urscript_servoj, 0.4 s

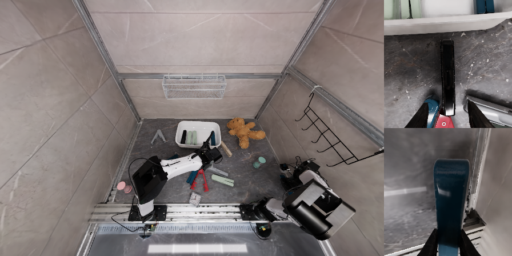R joints -52 75 37 -39 12 -53, 114 -516 50, -4 -30 -95, -2 -95 30, 26. L joints -57 108 75 -38 -23 -46, 276 -13 87, 48 -5 -87, -12 -99 -1, 46. Camera -47 65 801, 64 0 -76, -1 -100 0
servoj([-0.9145, 1.3093, 0.6452, -0.6789, 0.2115, -0.9221]) # right
rq_move(181) # right
servoj([-0.9988, 1.8790, 1.3088, -0.6691, -0.3966, -0.8042]) # left
rq_move(127) # left

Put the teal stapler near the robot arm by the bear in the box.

servoj([-0.8973, 1.2474, 0.6471, -0.6935, 0.2319, -0.9082]) # right
rq_move(255) # right
rq_move(125) # left
